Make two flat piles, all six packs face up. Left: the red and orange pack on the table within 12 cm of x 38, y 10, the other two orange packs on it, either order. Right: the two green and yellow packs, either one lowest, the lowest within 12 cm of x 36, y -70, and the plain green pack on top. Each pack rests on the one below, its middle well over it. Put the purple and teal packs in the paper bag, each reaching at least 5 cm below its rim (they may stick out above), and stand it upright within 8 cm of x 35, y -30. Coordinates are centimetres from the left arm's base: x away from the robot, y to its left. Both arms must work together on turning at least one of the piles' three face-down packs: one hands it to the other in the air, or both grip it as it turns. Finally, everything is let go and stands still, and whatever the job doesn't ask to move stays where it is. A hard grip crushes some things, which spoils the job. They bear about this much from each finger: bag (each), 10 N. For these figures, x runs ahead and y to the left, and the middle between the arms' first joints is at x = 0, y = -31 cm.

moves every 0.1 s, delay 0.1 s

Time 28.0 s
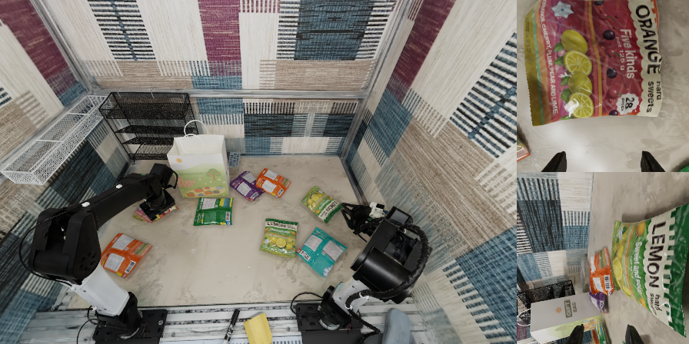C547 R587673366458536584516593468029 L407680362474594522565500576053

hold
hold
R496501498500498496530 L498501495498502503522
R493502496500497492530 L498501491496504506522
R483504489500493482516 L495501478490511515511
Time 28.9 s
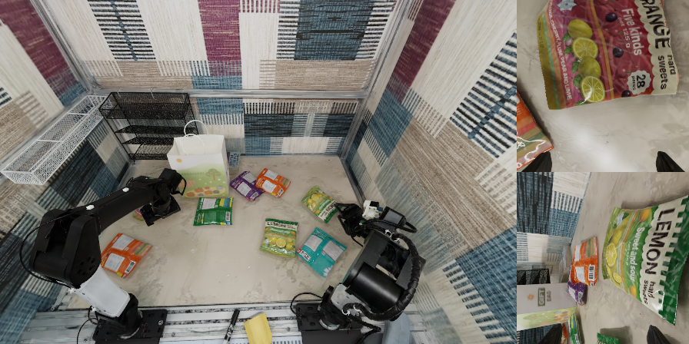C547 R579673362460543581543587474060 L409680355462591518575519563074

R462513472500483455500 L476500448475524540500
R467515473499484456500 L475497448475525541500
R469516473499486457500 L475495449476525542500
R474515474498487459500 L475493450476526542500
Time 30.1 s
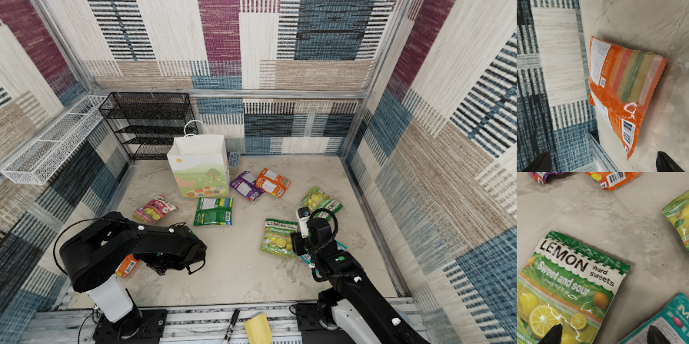C547 R540678340484569571595493529060 L402682321413543525541591488074

R500503487505499465500 L489491495494503512500
R497502487506499465500 L489491494493503511500
R494496489508499465500 L490491494493503511500
R489488491511497466500 L491493495494502510500
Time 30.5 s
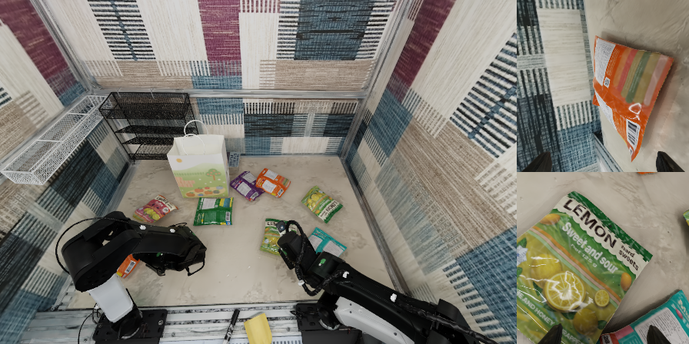C547 R533683333498571570581461543060 L401681320412540525538592487074

R486484492512496466500 L494494497496502507500
R483485490513494464500 L497496498498501504500
R481485488513492462500 L498497499
R483486489513491464500
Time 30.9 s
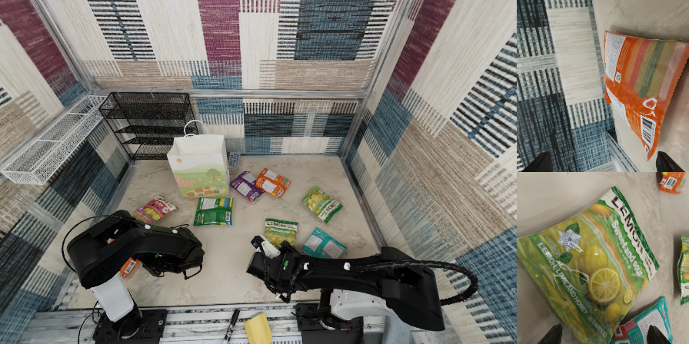C547 R523685327513566574554433551060 L399680320409534525530594483074

R486485490513491466500
R495483494512493473500
R499482497510495479500
R506482501509497486500
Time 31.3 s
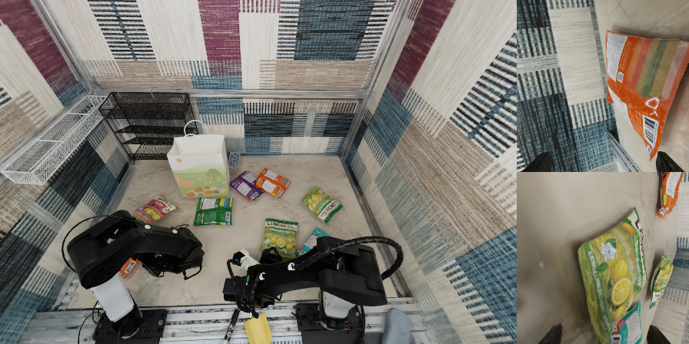C547 R515686322522556579527418551060 L399679320409534525530594482074

R508483503508498490500
R508484504507499492500
R507485504506499493500
R505486504506498493500
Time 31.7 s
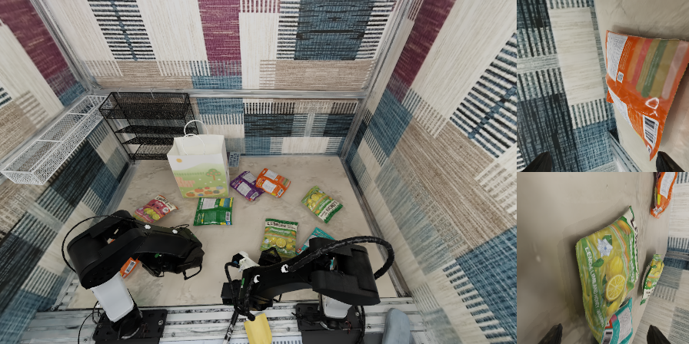C547 R515685322525554581522416549060 L399679320409534525530594482074

R505487504506498494500
R505489503505498494500
R504492502504499496500
R503495501502499497500
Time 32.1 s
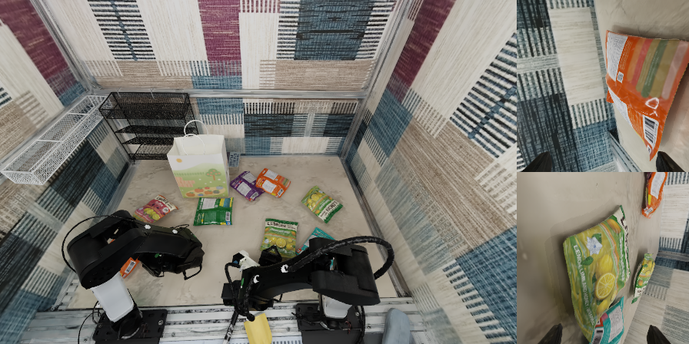C547 R516682323525550583519413546060 L399679320409534525530594482074

R501497501
hold
hold
hold
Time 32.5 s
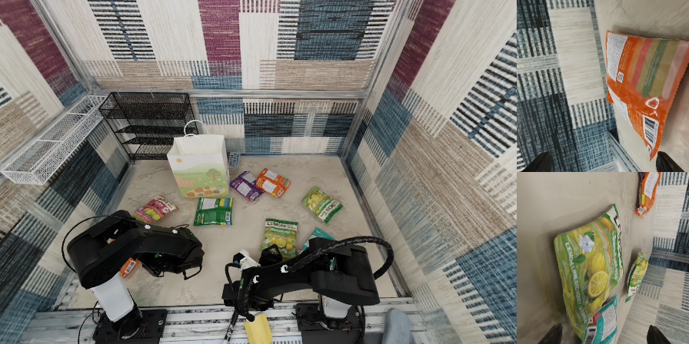C547 R516681323526548584517412545060 L399679320409534525530594482074

hold
R500504500 L500504499
R500507501 L499508499500501500500
R499516502500499500500 L498517499500502502500
R499525503501498500500 L497525499500502503500
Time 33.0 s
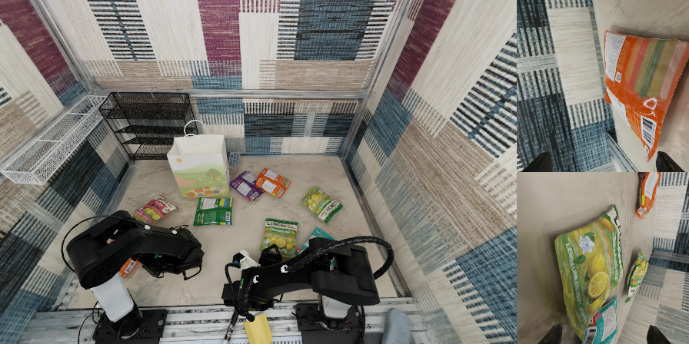C547 R516681323525548584517412545060 L399680319410534526531594483074

R501531505501497500500 L496529501500503504500
R502532506502497500500 L496528503502504503500
R500523509501498502500 L495521506503504502500
R499517511501499503500 L494515508503503501500
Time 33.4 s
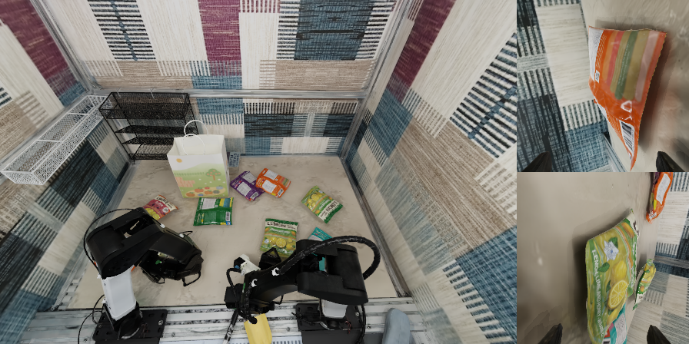C547 R516689324523547585513412545060 L397688317409531526527594480074

R501510515501500503500 L490509510502503501500
R503507517 L486506511
R504504519 L484504511500503501500
R504501520 L484504513
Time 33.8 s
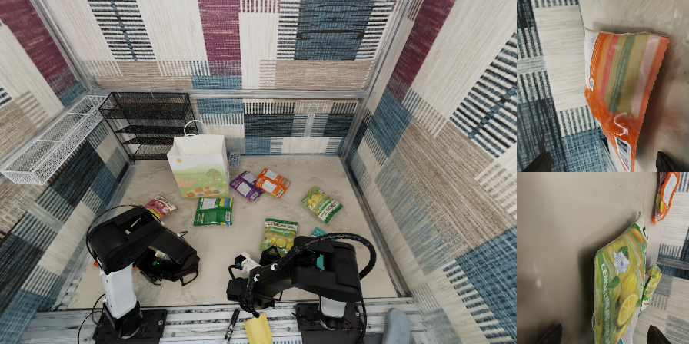C547 R517693328524546585514411544060 L393690319409530527526595482074

R502501519500499503500 L485504513
R501501517500499503500 L488504514501503500500
R499501513500498503500 L493504513501503500500
R498501509500498503500 L496504511501503500500
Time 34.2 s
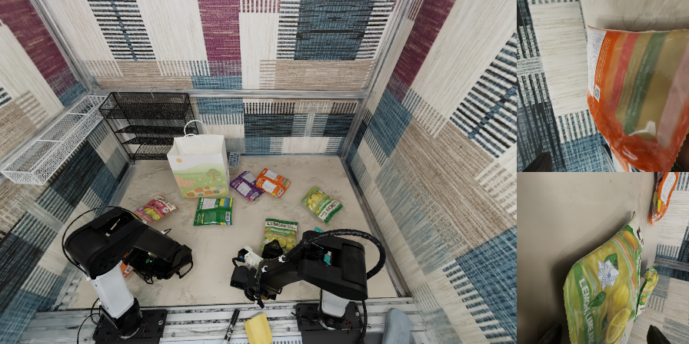C547 R519693333525546586513411544060 L387690320409531527526595481074

R498500505500499503500 L499504509502502500500
R499499503500499503500 L500503507
R500500502500500504494 L500502507502501499484
R500500502500500504494 L499502506501501499484
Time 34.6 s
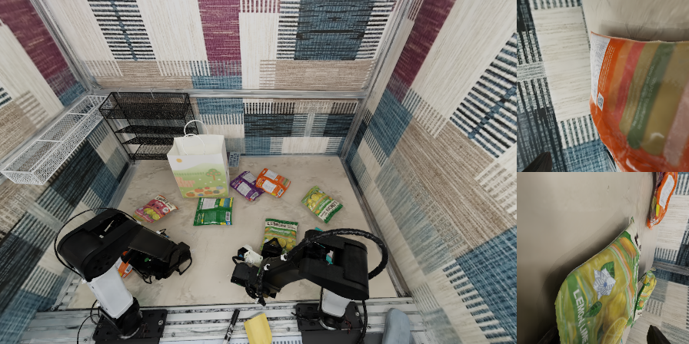C547 R518692335523545586511411544059 L386690321409530529525595481070

R501500502500501504481 L499501505501501499475
R501500502500501504484 L499500505501501500483
R501500501499501504477 L500500504501501500475
R500501501499500503485 L500500504501500501482
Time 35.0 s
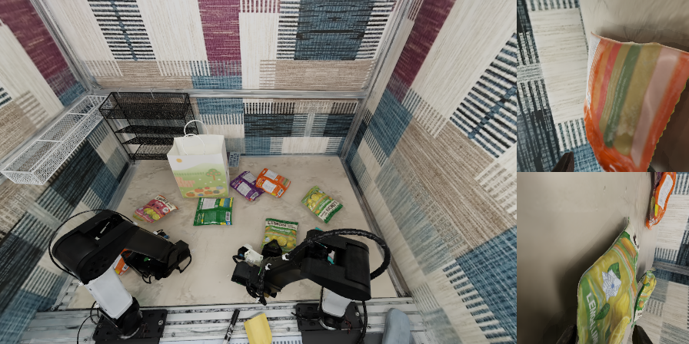C547 R519692335523545586513411543035 L386691322410531529527594481038

R499502500499500502492 L500499504501501501491
R499503499 L500499504
R499502499 L500499504
R499502499 L500499503
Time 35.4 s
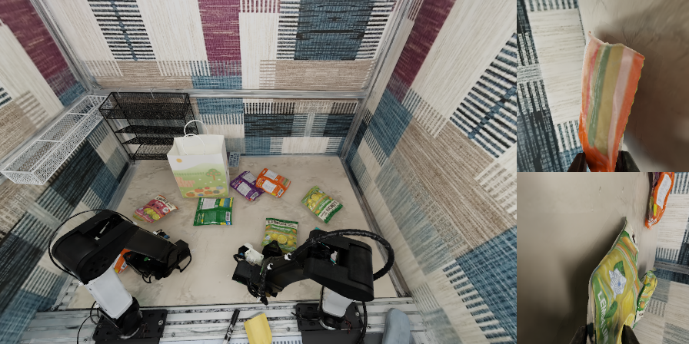C547 R519692336522546586514411543024 L385691322410532529527594481025

R499502499499500500485 L500498502501500501484
R499501500499500500485 L500498502501500501484
R499500500500500500493 L500498502501500501492
L500498502
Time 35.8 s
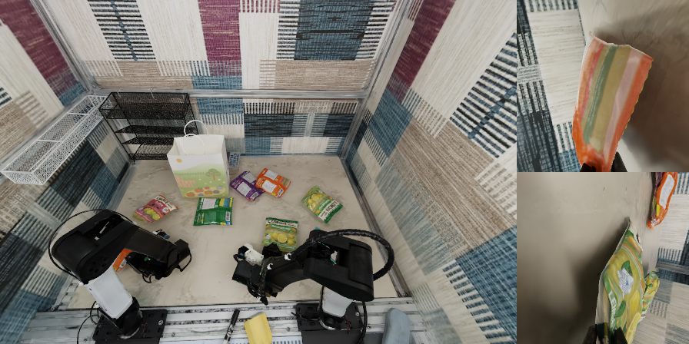C547 R519692335522547586515412544011 L385691322410532529527594481010

L500498502
L500498501
hold
hold
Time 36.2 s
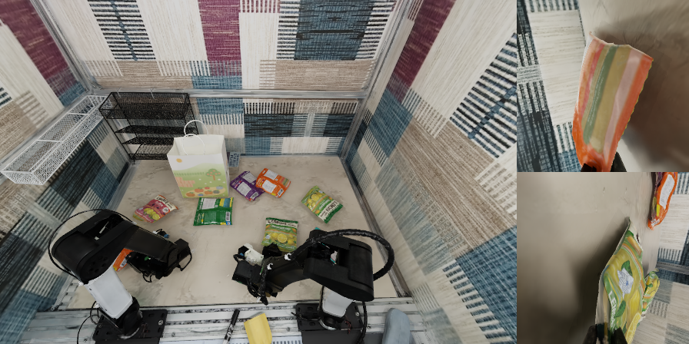C547 R519692335522547586515412544010 L386691323410532529527594482010

hold
hold
hold
hold
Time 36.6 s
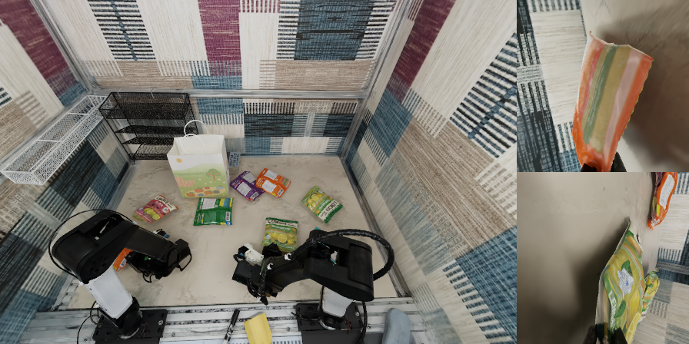C547 R519692335522547586515412544010 L385691323409531529527595482010

hold
hold
R500496500 L500496500
R501492500 L500492500
R500481500 L500481500
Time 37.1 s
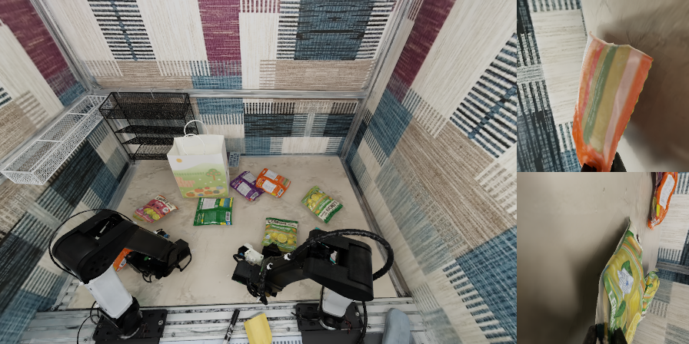C547 R518692335522547586514412545010 L385691323409531529526595481010

R501470501 L500470501
R499456501 L500459500
R501449501 L499453499
R503448500 L498450497
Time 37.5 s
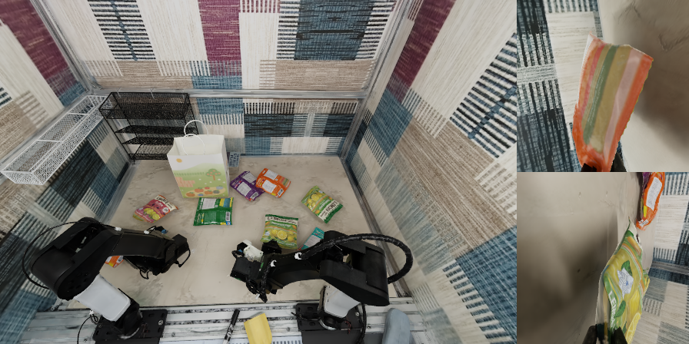C547 R517684336522547586516412544010 L386682324410531530528595484010

R506449499 L497450496497500501500
R510452500500500496500 L497453500499498497500
R512453502500501496500 L496456504501497493500
R525460513502503495500 L497463512504494486500
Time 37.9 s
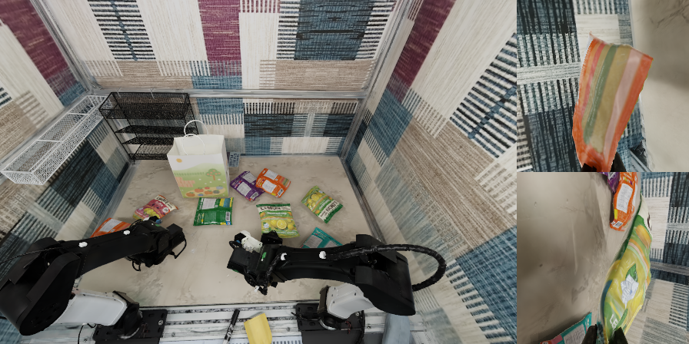C547 R517669336521547586517412544011 L386666326410532530530595488010

R535466523504506494500 L498470518506493480500
R547473535506508493500 L501479527509492471500
R549478541508508493500 L504486535513491465500
R550482546510507493500 L508490543519490460500
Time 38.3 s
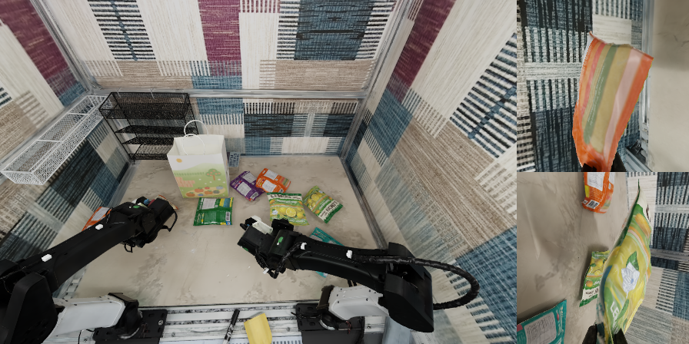C547 R529659344531545584518411541011 L383654332413544524545589502010

R545480549511506493500 L511492549523489457500
R540476552512505495500 L514496552525487457500
R537472554514504497500 L517497553527485458500
R537470555515503498500 L519496552530480460500
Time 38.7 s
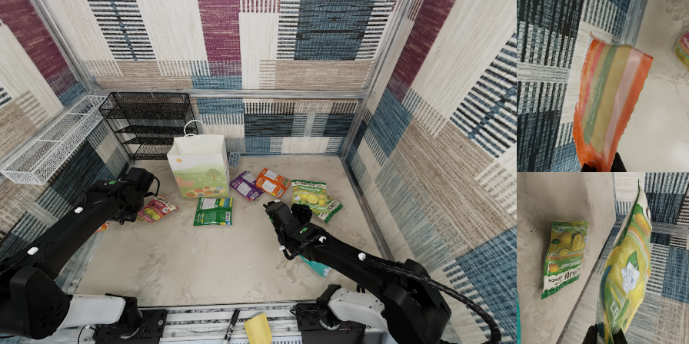C547 R548657358547537580515407534010 L382650343428567520569566528010

R538472556515503497500 L520494551532476462500
R537471554516503497500 L519492548534473465500
R535468554517502497500 L519491545535471467500
R524462546519500499500 L518491542537470470500
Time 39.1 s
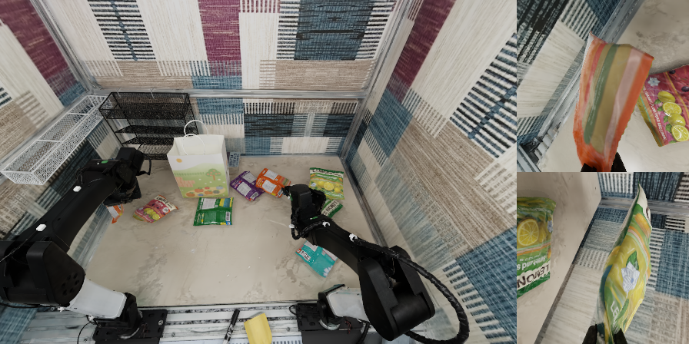C547 R565658373558532575512406531010 L383649356444579523572534561010

R514456540520499500500 L517489543539469472500
R502457527519497501500 L516488543543469476500
R496462519517496502500 L515486546546469479500
R495469512514496502500 L515485544549472481500
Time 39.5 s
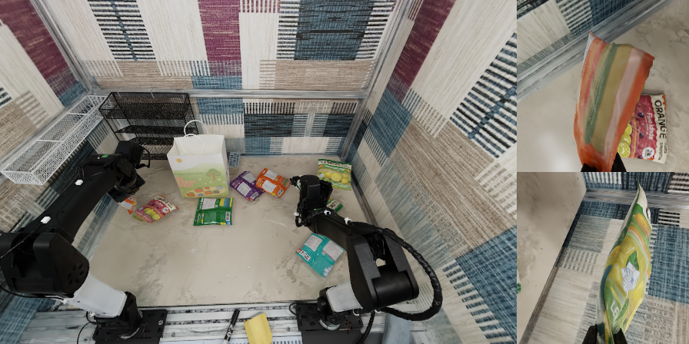C547 R571655381561527574511404525010 L385648363450581529550500587010

R495472510513497502500 L515488540550474483500
R495472510513497502500 L515486534551479484500
R495472509513497502500 L513476532555481486500
R496474509512497502500 L512468530559485487500
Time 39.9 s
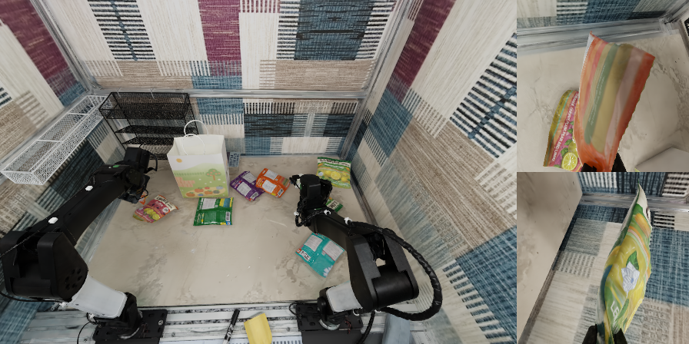C547 R571653382560525576511403523010 L388654369449575541523466591010

R497477507511498502500 L512465529561487488500
R498482504509499502500 L512465528561489489500
R500487502506500501500 L512462529562490489500
R500491500504500501500 L512458528560492490500
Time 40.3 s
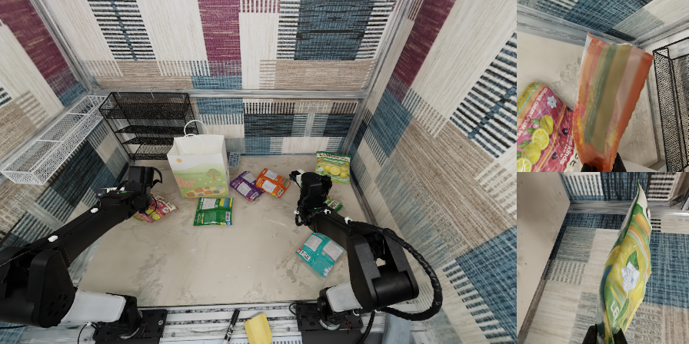C547 R570649384558520579512402517010 L390658370444557560507431572010

R501494499 L512454525558493491500
R501496499 L510450522550496492500
R501498499 L509452520542498493500
L507457517532500494500
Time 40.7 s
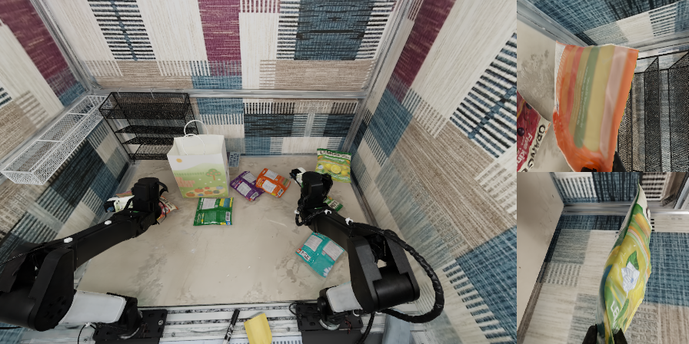C547 R570647384558518579512402514010 L391657373439535571499410543010

R501502499 L508464513524502496500
R501502499 L509469511518504497500
L510473510515505497500
L510476509513506497500
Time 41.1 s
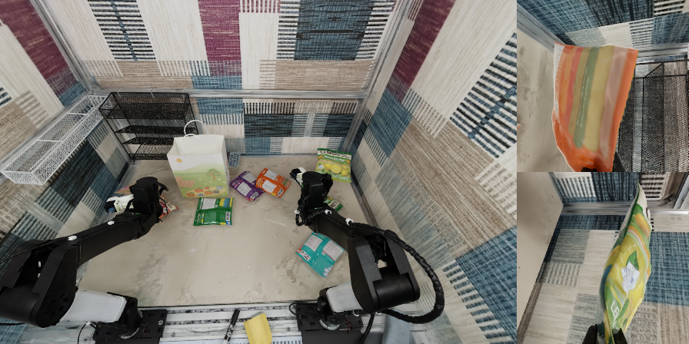C547 R570647384558518579512402513010 L391653375437526573496405531009

L510477509513506498500
L510478509512506498500
R500502500 L508480508510505498500
R500502500 L506482507509504498500
